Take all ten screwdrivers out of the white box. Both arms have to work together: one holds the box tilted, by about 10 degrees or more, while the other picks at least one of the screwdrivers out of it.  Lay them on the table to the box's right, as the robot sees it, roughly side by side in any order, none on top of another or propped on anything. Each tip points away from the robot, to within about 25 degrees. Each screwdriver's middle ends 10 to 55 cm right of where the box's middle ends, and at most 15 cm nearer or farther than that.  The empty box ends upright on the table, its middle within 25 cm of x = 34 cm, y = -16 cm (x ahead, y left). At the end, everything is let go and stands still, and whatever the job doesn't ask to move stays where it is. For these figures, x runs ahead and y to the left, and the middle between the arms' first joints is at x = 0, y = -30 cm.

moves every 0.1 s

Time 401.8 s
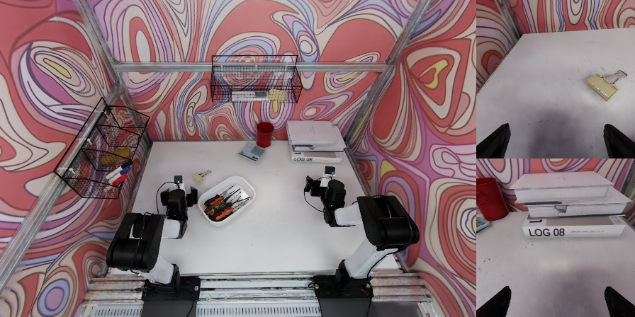C551 R591703388506534594600502492092 L435706375475541588597516520091

L503498500499502500460
L505496500498505499460
L512490501496510499464
L517482502495516498484
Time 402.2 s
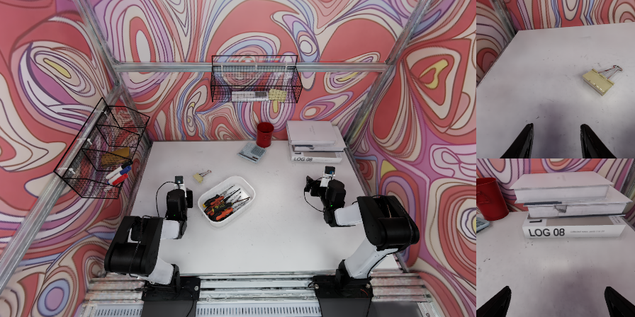C551 R591703388506534594600502492092 L436706374480544587598515515041

L522477504494520498492
L525478503492522497500
L528486500489524497500
L529493497487525498500
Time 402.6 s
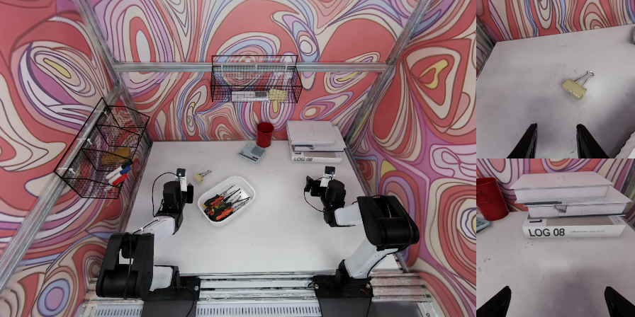C551 R591703388506534594600502492092 L443698376498548587599513495037

L529499495486526498500
L530502495486526498500
L530502495487526497500
L531503495488526497500
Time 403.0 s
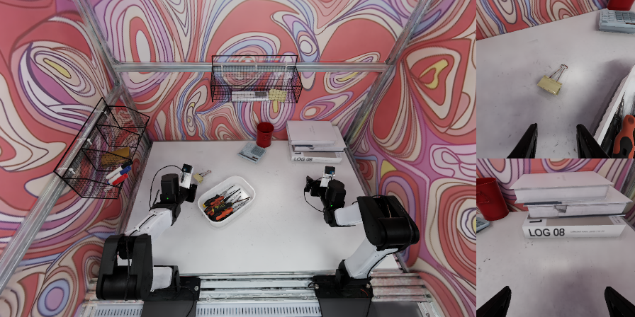C551 R591703388506534594600502492092 L450697375518559579595509471037

L530506495487526497500
L530506494487526498500
L529504494487525498500
L529502494488525497500
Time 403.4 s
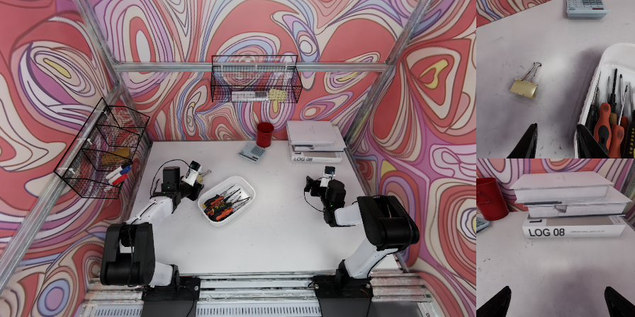C551 R591703388506534594600502492092 L458699375536567565587503450037

L529503493488525497500
L528503491488523497500
L523502490490519498500
L521501490491517498500
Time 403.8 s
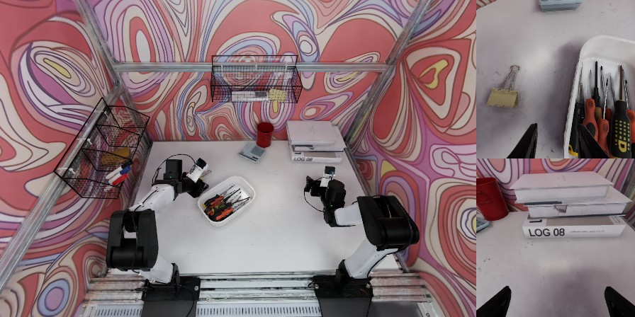C551 R591703388506534594600502493092 L463699375546573551576496436037

L519501490492515498500
L518501492493514498500
L518500492493513497500
L515499493495511497500
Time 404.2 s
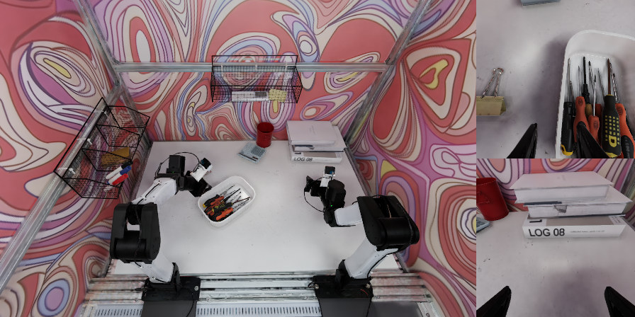C551 R591703388506534594600502493092 L466700374551576541569492428037

L515498494495510497500
L514498494495510497500
L513498496496508497500
L510498495497506497500
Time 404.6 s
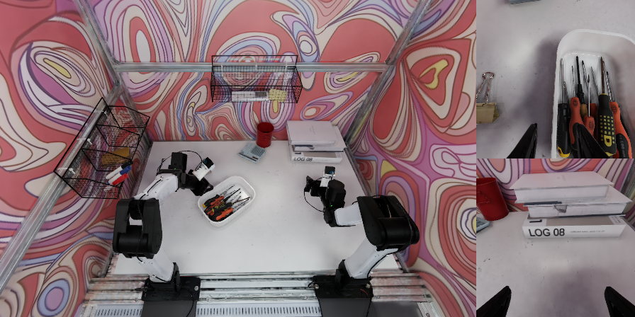C551 R591703388506534594600502493092 L468700374554577535565489425037

L508498495498504498500
L507497496498504498500
L507497497499504497500
L506496497499503497500
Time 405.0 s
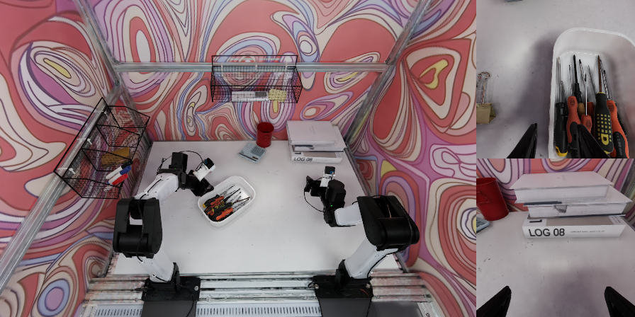C551 R591703388506534594600502493092 L469700373555577534564488424037

L506497498499503498500
L504498499
L503499500
hold
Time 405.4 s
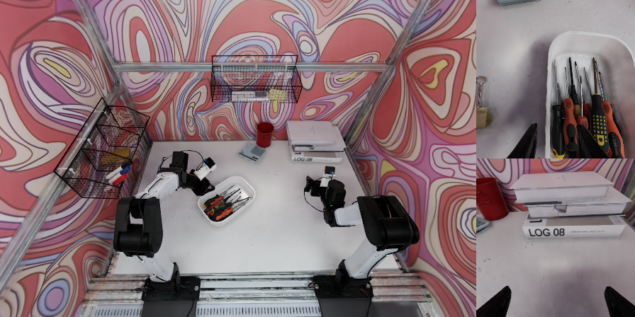C551 R591703388506534594600502493092 L470699373556576532562487422037

hold
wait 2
L500507501
L501513503
L502523505500501500500
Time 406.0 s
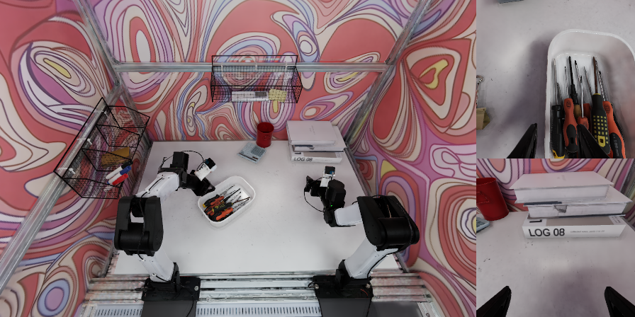C551 R591703388506534594600502493092 L470701373557576531561486422037

L502529505
L501529504
L501525503
L501518503503501500500
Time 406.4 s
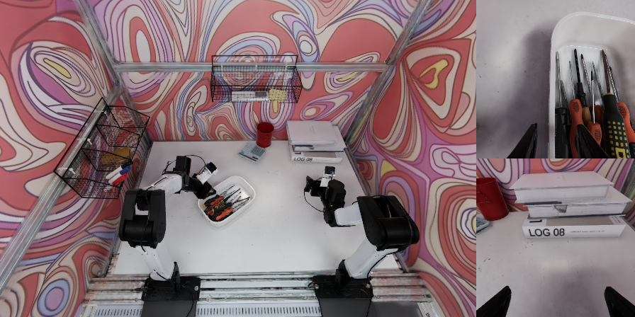C551 R591703388506534594600502493092 L471710374557577529561485422037

L501515502503501500500
L501514501
L500513501
L500510500
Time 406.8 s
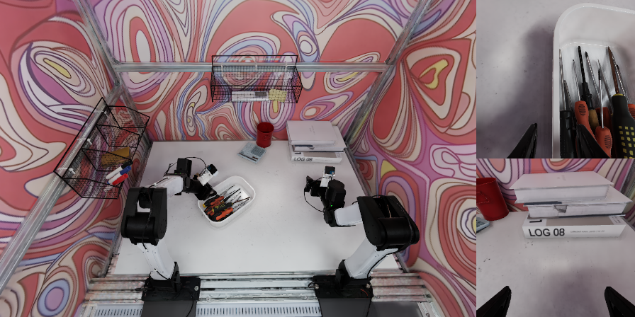C551 R591703388506534594600502493092 L471713375557577530560486422037

L500510499
L500511499
L500513498
L500511498
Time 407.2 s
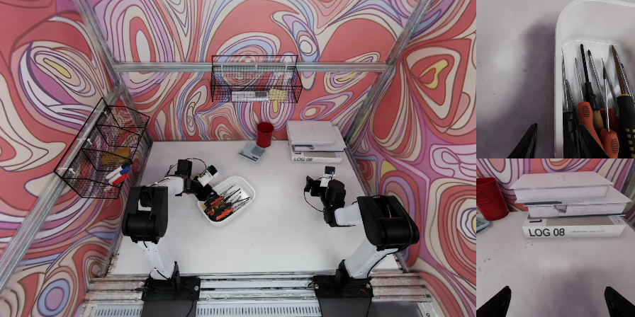C551 R591703388506534594600502493092 L471715375557577530560486421037

L500507498
L500504498
L500504498
L500504497
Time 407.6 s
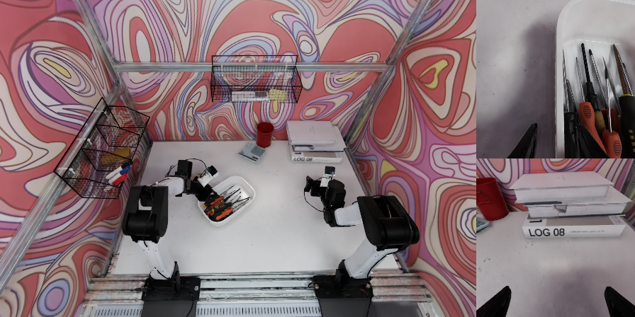C551 R591703388506534594600502493092 L471716375557576530560486421037

L500504497
L500503498
hold
hold
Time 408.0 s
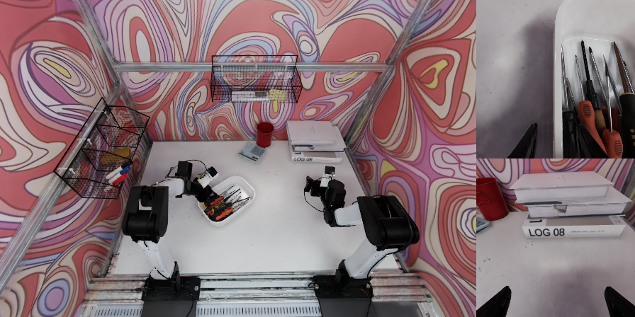C551 R591703388506534594600502493092 L471717375557576530560486421037

hold
hold
hold
L500500499500500500463
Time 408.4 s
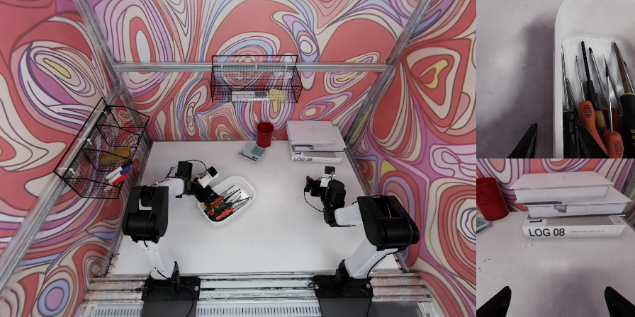C551 R591703388506534594600502493092 L471717375557576531560486421026

L500500499500500500463
L500500500500500500486
L498502500
L498502500
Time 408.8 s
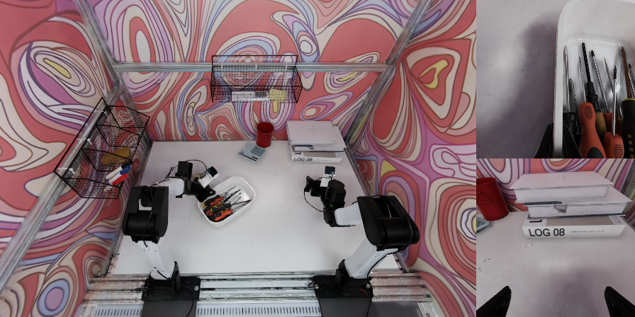C551 R591703388506534594600502493092 L471716375558576530560486421005

L498502500
L498501500
L498501500
L498501500
L499501500
hold
hold
L498501500
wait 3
R499497498497500500460 L501500499501497501497
R499494497495500501460 L502499498501495501497
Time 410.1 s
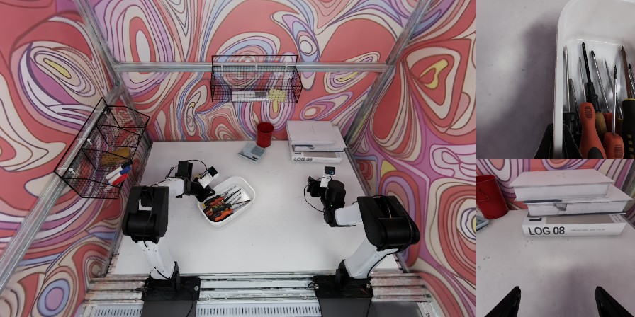C551 R591704387506536593600502492063 L471716374557576531561486422005

R498484493489501502460 L505497497503488503497
R497474492484502502461 L510494496504484504497
R496470490479502503471 L515491495505480505496
R495477484473503503490 L516488499506477506496
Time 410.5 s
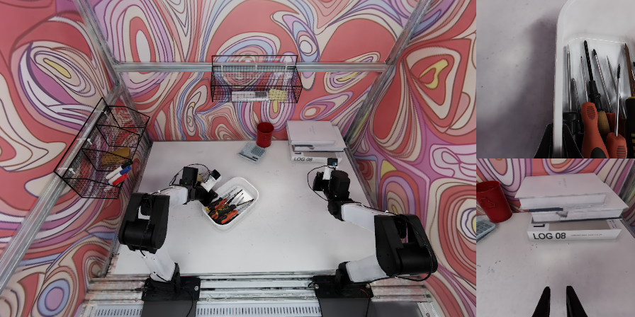C551 R590692387506544590600503492015 L475717370550577539570490429005

R491494477467503503500 L514486503507474507496
R486504471463503502500 L511483507509471507496
R475510469464503502500 L508481510510470508496
R468510468466504501500 L505480511510469508496
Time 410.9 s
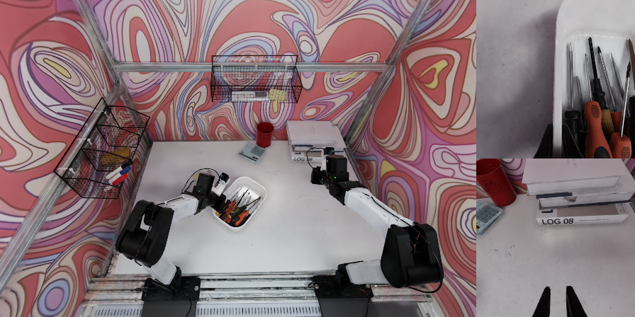C551 R582686384503566575600504492015 L484715367537579548582497442005

R475513473473504500500 L499482513509473507496
R476515474474505499500 L497482513509474507496
R475512475474506498500 L497482514509474508496
R477505482478506498500 L496481514509476508496
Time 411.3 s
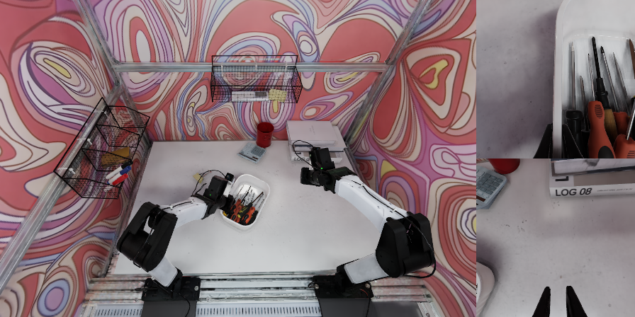C551 R571688379503582557600503491015 L489714366525580555590502456005

R471502482479505498500 L494483514508479508496
R473504479478505498500 L492486513507481506496
R477503480480505498500 L492487513507484505496
R479503480481504497500 L490489513506487505496
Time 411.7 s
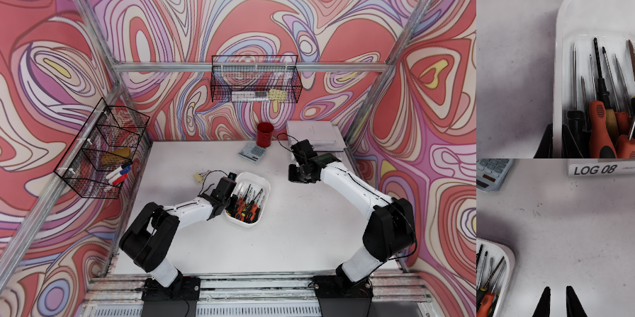C551 R559687376503590542600501490015 L490712366517579559594506466005

R484503481483504497500 L490489513506489504496
R485503483484503498500 L490490514506490504496
R487503484486503498500 L490490513506491504496
R490503485488503499500 L490490513506492504496
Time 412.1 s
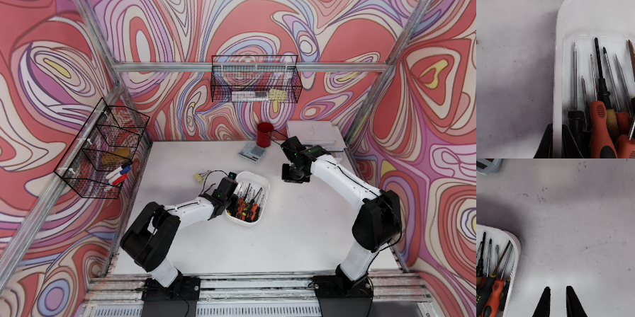C551 R554687374505595531599499489015 L490712366514579560595507468005

R492502488490502499500 L490490512505493504496
R493502489491502499500 L492491510505494503496
R492501491491501499500 L493492509504495503496
R491502491492501499500 L495494506504497501496
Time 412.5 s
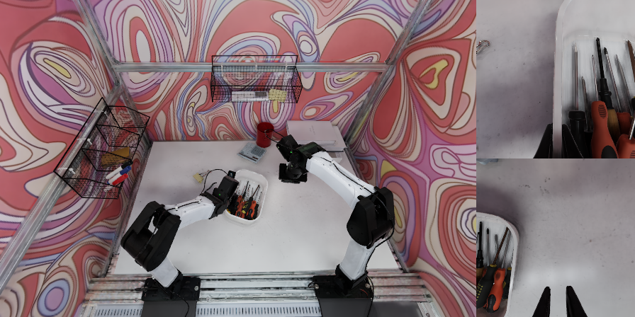C551 R551687372505596526599498488015 L489711368509578562596510473005

R491502491492501499500 L498495505503499501496
R494502491493501499500 L499497503
R497502492494501499500 L500497503
R500502493495501499500 L500497503
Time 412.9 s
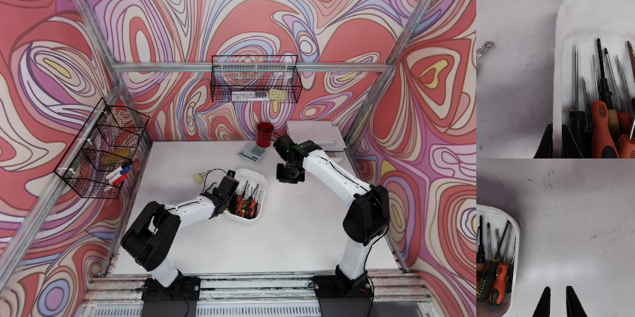C551 R549687371505597522599498488015 L488710369508577563596511474005

R500502494496501499500 L500498502
R500501496497501499500 L501498502
R500501496497501499500
R500501497
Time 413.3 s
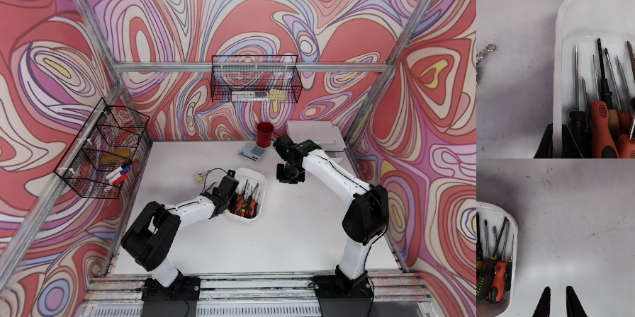C551 R549687370506598521599497488015 L488710369507577564596512474005

R500501497
R500501498
hold
hold
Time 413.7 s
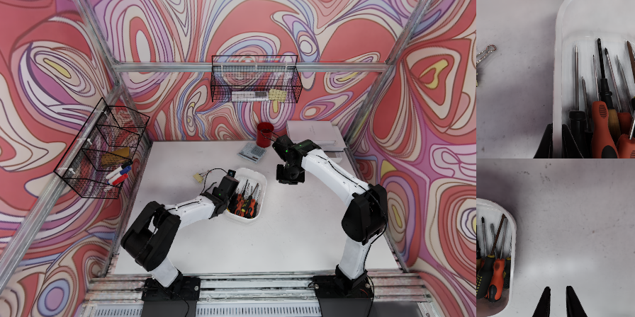C551 R549688370506598519599496487015 L488710369507576564596512474005

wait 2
R495503502500502502500
R491506504500503503500
R480512507501508507500
R470517511501512510500
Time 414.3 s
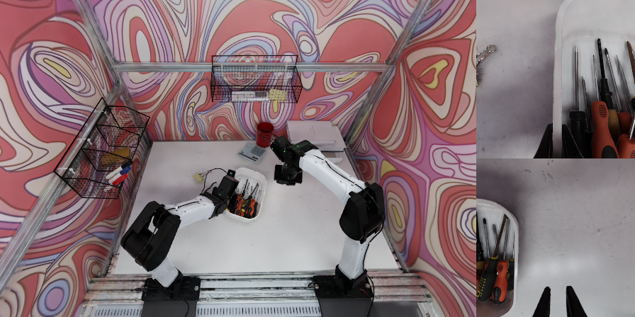C551 R546690370504598518599499483015 L488710369507576564596512474005

R463521514502516513500
R460523516503519514500
R470515514504515511500
R469514513504515511500
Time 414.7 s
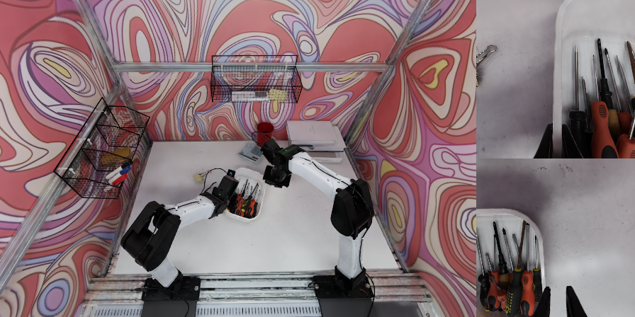C551 R536697373497598519595509469015 L488710369507576564596512474005

R469515513504515511500
R473515511503513509500
R473513509503510507500
R475509507503507506500
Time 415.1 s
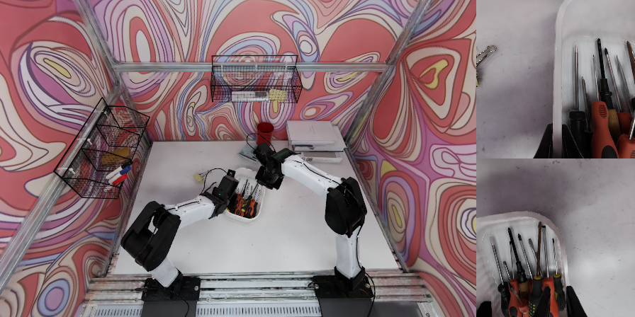C551 R527701375492598521590516459015 L488710369507576564596512474005

R476506507503505505500
R478504508503504504500
R482502508503504503500
R488502507502503502500
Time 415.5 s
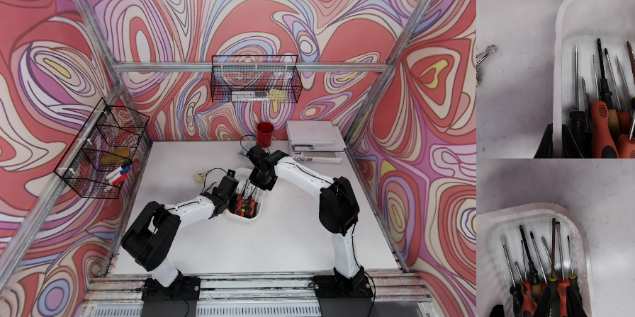C551 R521703376490597522588519456015 L488710369507576564596512474005

R491501505502502502500
R492501505
R491501505
R489502505
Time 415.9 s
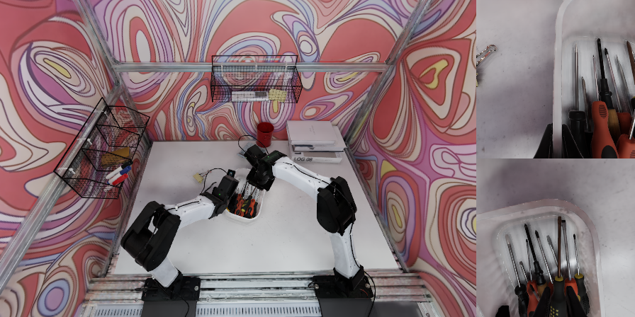C551 R518704376489597522587520455015 L488710370508576564596512474005

R490502504
R494502503
R497501503
R499500504
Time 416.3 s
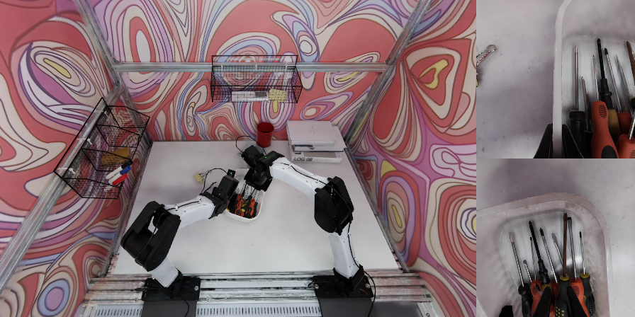C551 R516704376489597522587520455015 L488710370508576564596512474005

R499500504
R499500504
R500500504
R500500503
R500500503
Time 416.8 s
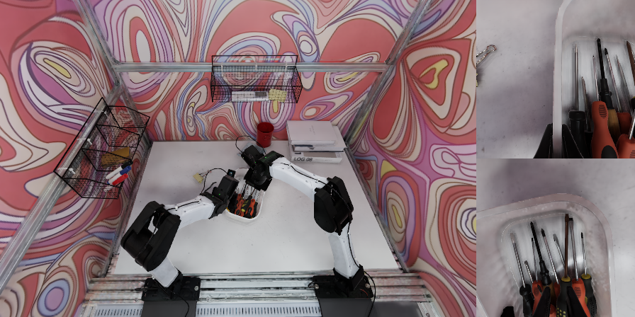C551 R516704376488597523587521455015 L488710370508576564596512474005

R501500502
R501500502
hold
hold
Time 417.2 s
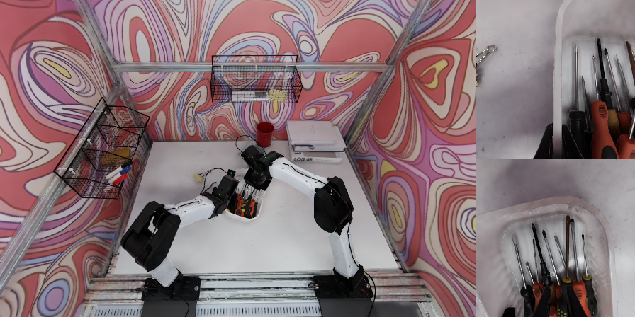C551 R516704377489596524587521455015 L488710370508576564596512474005

hold
R500505500
R498511500
R498520499
R499527497
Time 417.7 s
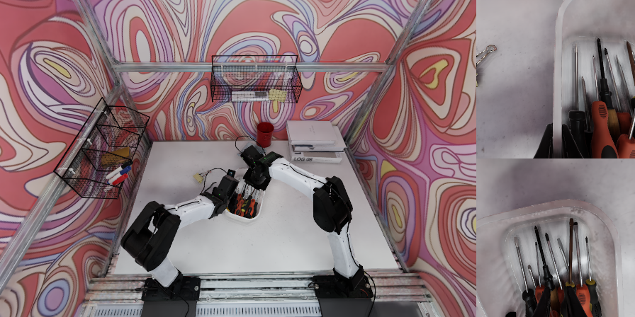C551 R515706378488596525587523456015 L488710370508576564596512474005

R501530495
R500522496
R500517497
R500514497
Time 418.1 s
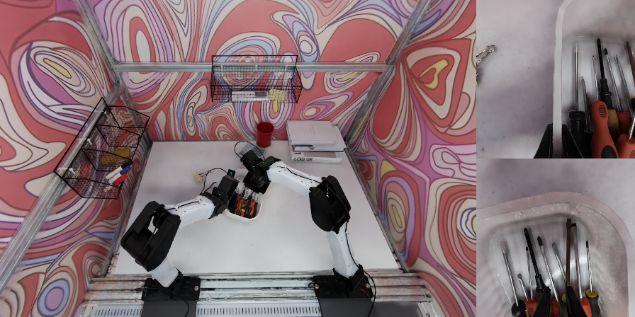C551 R515712378488596525587522456015 L488710370508576564596512474005

R501516496
R502517495
R502515495
R502515495
